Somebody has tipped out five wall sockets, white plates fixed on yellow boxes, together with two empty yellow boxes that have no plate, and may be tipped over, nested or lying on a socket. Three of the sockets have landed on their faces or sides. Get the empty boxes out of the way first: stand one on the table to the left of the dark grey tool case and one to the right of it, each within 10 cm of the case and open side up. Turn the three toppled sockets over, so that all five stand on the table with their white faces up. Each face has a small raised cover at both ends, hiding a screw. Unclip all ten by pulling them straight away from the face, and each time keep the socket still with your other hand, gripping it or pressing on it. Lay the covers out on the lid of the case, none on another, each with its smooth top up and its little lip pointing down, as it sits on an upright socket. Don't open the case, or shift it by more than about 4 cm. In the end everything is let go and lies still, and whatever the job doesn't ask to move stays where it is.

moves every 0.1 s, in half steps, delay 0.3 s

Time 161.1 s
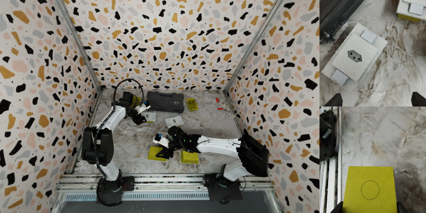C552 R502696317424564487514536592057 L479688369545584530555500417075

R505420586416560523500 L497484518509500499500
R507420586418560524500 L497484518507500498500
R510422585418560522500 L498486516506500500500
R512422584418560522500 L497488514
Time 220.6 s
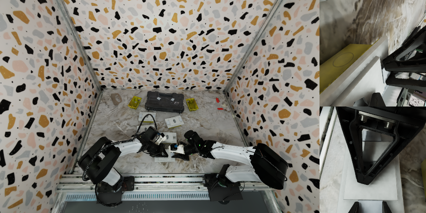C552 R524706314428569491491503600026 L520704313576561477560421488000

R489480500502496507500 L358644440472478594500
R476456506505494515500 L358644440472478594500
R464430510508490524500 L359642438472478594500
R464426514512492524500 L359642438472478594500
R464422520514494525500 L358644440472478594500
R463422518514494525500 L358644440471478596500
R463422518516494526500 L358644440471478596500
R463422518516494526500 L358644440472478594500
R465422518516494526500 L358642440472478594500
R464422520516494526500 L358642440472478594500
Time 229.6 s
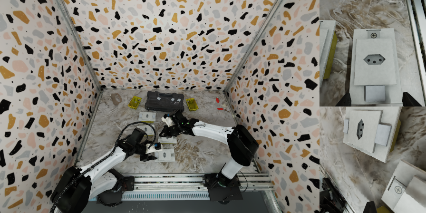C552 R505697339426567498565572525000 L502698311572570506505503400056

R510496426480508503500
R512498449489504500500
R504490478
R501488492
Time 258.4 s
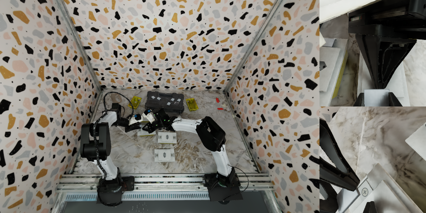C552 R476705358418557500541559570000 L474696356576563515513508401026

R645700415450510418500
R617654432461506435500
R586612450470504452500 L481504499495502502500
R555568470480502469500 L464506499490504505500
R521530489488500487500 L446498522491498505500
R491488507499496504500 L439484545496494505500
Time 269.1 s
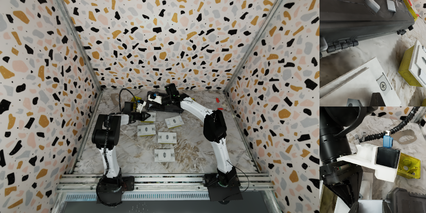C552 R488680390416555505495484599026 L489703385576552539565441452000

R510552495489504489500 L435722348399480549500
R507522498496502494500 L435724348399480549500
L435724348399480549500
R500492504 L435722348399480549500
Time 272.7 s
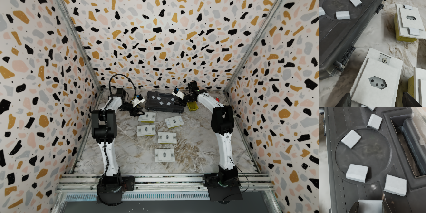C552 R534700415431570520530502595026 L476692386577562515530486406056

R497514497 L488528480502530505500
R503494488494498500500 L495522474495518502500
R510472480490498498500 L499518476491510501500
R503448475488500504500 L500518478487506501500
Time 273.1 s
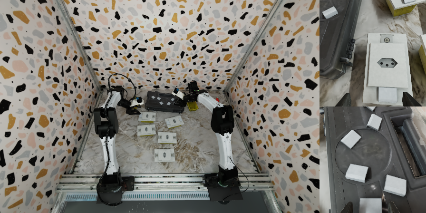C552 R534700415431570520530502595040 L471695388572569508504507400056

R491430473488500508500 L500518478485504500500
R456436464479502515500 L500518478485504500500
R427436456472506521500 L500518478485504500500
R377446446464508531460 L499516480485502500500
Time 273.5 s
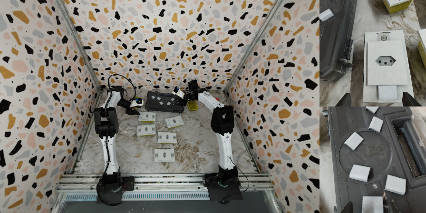C552 R534697414431570518529504595040 L470696387572569507499510401056

R341464434456508534460 L500512485487502501500
R325480425451510537483 L500504489493500502500
R326494428449510538500 L500500496
R336512431447510537500
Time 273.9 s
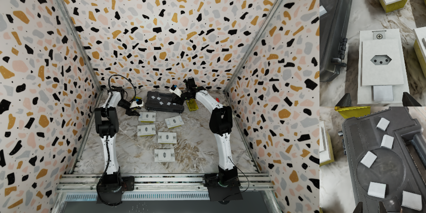C552 R524691409427567512532518593009 L470697385572569502498506400056

R344534432444510534500
R366548437447508526500
R383548441455504521500
R419536460469504514500
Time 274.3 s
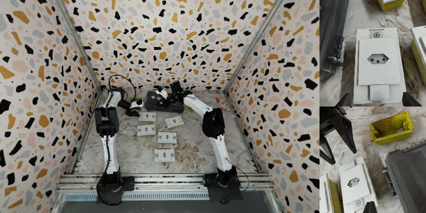C552 R496689397417555501528542586000 L470698385572570501497504400056

R448526473479504509500
R474512490489504506500
R486504497495502507500 L500496500
R495506502 L502494501
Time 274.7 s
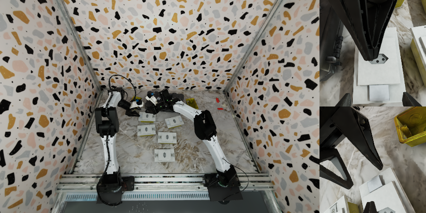C552 R478697387413549491526560575000 L470698385572570500497503400056

R497508501 L501494503
R498510499 L500492504
R497512497 L500492504
R499512497 L500492504
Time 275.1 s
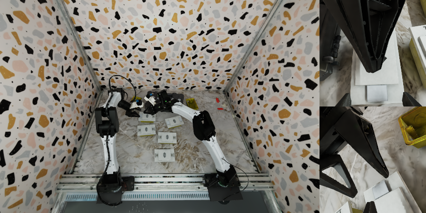C552 R476697387412547492526563573000 L470699384572570500497502400056

R501512498 L501492503
R500506500 L499492502
R499502497 L499492502
L500496500
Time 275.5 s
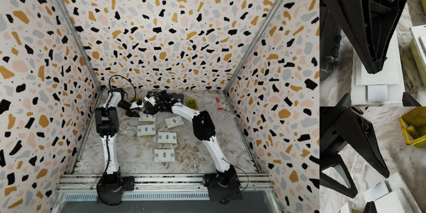C552 R476697386411546491526563573000 L470699384572570500498503400056

hold
hold
R502496501
hold
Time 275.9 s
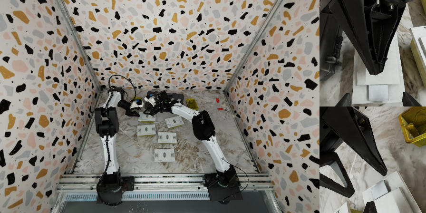C552 R476698386411545491525564573000 L470698384572570501498504400056

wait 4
R500496500
hold
R500496500
R500496500
hold
hold
R499510502 L506512507504500500500
R499524504504498501500 L510522513511498500500
R499536504 L512532509509498499500
R499548502500498500500 L510534506505498498500
R500548500 L510534506503500499500
R498546499 L510536502499502497500
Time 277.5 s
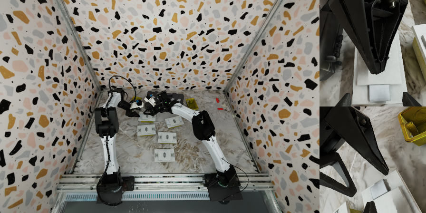C552 R476699386411545491525564573000 L470700384572570503498505400056

R498540499 L506534496494502500500
R497534501 L500536489488500504500
R521578485489502483500 L500536489488500504500
R543622467478506468500 L500534489489500502500
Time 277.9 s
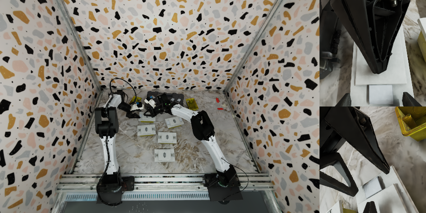C552 R476703386411546491525564573000 L470703385571570505499507400056

R561662453467508453500 L503532488489500502500
R586706439455514435500 L504532489489500500500
R607750424441518419500 L504530491489500500500
R628796408430522406500 L503528493491502501500
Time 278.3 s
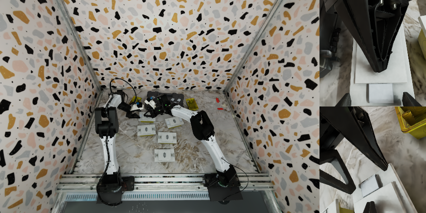C552 R476705386411544490523564574000 L470704385571571504499507400056

R626792408430522406500 L502526494491502501464
R626788410430522406500 L504524495494502500464
R626786410431520408500 L502518501497502501480
R626786410431520408500 L500518500497502501495
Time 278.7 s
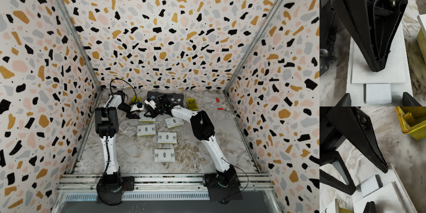C552 R476705386411544491523563574000 L470705384571571503499504400048

R626786410433520409500 L500518500497502501495
R624786409433520409500 L500518500497502501495
R624786409433520409500 L509494504502500494505
R624786409433520409500 L519470505505500487500
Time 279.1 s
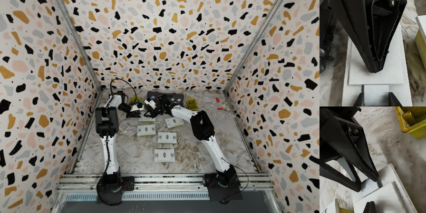C552 R476705386411545491524563574000 L470705384571570502499503400026

R626786410433520409500 L520448508509500482500
R626786410433520409500 L522426511511500478500
R626786410433520409500 L518426514512498481500
R626786410433520409500 L513426516513498484500
R626786410433520409500 L513426516513498484500
R626786410433520409500 L515426517514498482500
R624786409433520409500 L515426517514498482500
R624786409433520409500 L515426517514498482500
R624786409433520409500 L515426517514498482500
R626786410433520409500 L515426517514498482500
R626786410433520409500 L514430514513498484500
R626786410433520409500 L513442510510500485500
R626786410433520409500 L504476495502500494500
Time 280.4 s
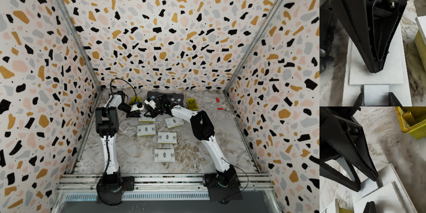C552 R476705386411545491524563574000 L470704384572570502500503400026

R624786409433520409500 L498508493
R626786410433520409500 L497522492494500504500
R626786410433520409500 L496522494496500505500
R626786410433520409500 L496522494
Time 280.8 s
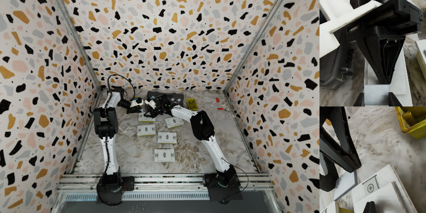C552 R476705386411545491524563574000 L473693387577563507501511401026

R624786409433520409500 L495520496
R624786409433520409500 L496514500
R626786410433520409500 L495510502
R626786410433520409500 L494508504
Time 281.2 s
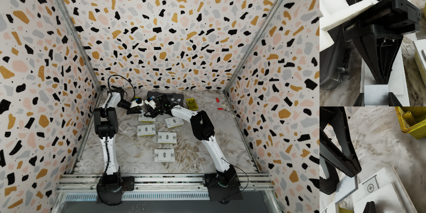C552 R476705386411545491524563574000 L473694385578563506501509400026

R626786410433520409500 L497508503
R626786410433520409500 L497506501
R626786410433520409500 L500504500
R624786409433520409500
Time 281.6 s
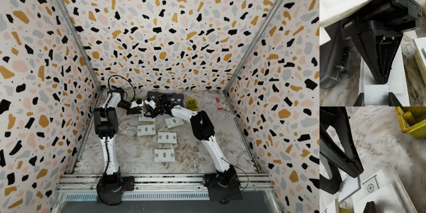C552 R476705386411545491524563574000 L473695385577564506501509400026

R624784409433520409500
R624786409433520409500
R626786410433520409500
R605732425444518424500
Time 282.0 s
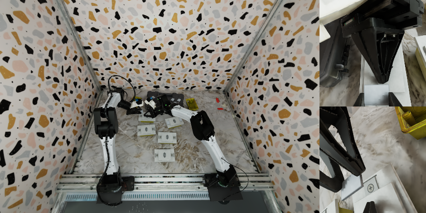C552 R476705386411545491524563574000 L472696386576565506501509400026

R584680439455514439500
R562632456466510455500
R538582474475506471500
R513538488484500485500 L486500499494502498500
R491490505496496500500 L469498497489504496500
R498470506 L453496516490500498500
R505448509497498501500 L438498532491494501500
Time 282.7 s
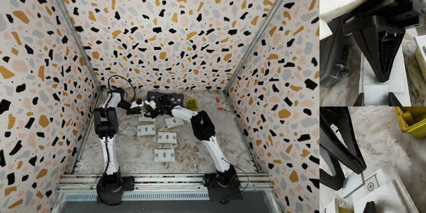C552 R477705385411546492525562574000 L472696385576565506500509400026

R524448499493500502500 L465494551497486503500
R539448494489500502500 L496490565500478504500
R572436487486504509500 L545480576498466506500
R597420482483506517500 L583470589498458506500
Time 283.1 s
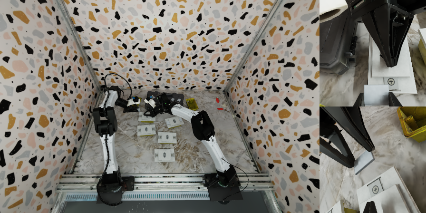C552 R476702385412546490525564573000 L465695390576565507503508400026

R626426474476508518500 L619466596496452505500
R638434477475510520500 L635456600499446504500
R645458469470510516500 L625460596503448503500
R645482458465510512500 L613466596506452502500
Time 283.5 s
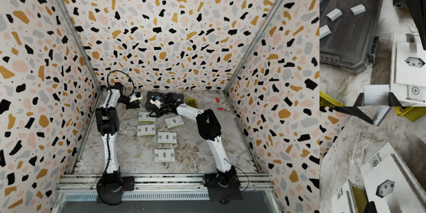C552 R489700382411544487527572564000 L472695400572567515516504401026

R624494463468508509500 L585474585511462500500
R606500466473508509500 L564484577515472500500
R572500476483504506500 L537526553511482500500
R550502481489502506500 L518556535506490500500
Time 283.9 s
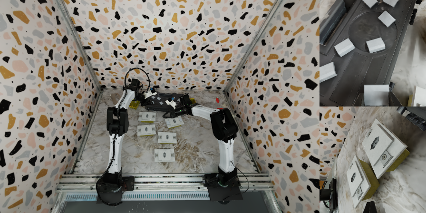C552 R513697378408537489528583548000 L494694409566571525534501406026

R524494488496500505500 L506560524504494500500
R511488489 L503556514502496501500
R503482493 L503528514
R502478494 L502502516508498497500
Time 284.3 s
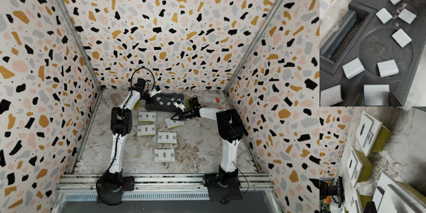C552 R526701376407535490529588538000 L500697414564571530541502409026

R502480494 L503500514505498498514
R502480494 L502500511504500500514
R501482496 L502500511504500500510
R501490496 L502500511
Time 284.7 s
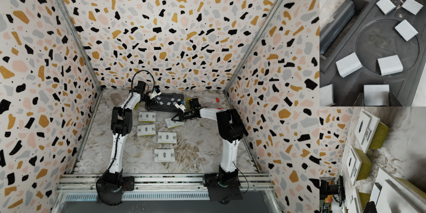C552 R526701375407534490529589536000 L500701414564570530542501409028

R503498497 L502500511
R503502497 L502500511
R501504498 L502500511
L502500511
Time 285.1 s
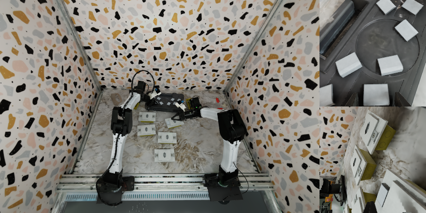C552 R526698375406533490527588539000 L500701414564571530542501409040

L496474505502500501500
L491450494499500502500
L491432490501498503500
L493426484503498503500
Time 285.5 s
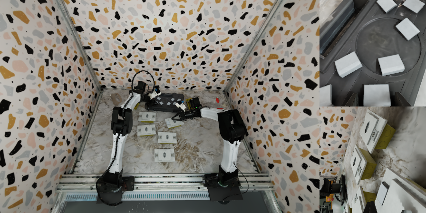C552 R526698375406533490527588538000 L501702414564570530542501409040

L510440469509500506500
L525438458516500504500
L549448418517504507517
L574460389514506508517
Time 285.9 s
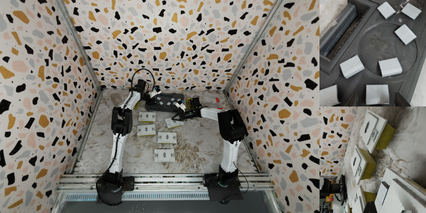C552 R526699375406533490527589538000 L500698414563571530542501409040

L585472370510508508509
L585478366510508508500
L570480381508506507500
L557480393507504505500
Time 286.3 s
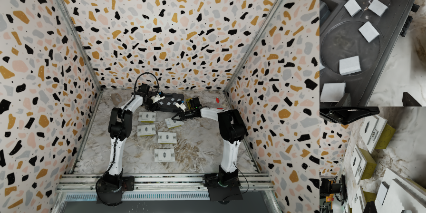C552 R526699375406533490527589538000 L507698398561575527538502408056

L539478423506502502500
L524480439502502501500
L510478469
L501476486
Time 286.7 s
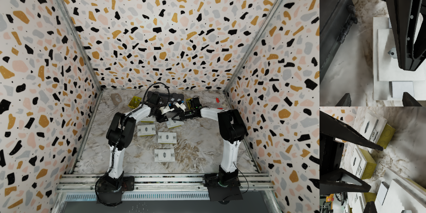C552 R526699375406533490527589538000 L520700376559578520531502405056

L498474495505498498500
L498472495505498498500
L498472495507498498500
L498472495507498498500
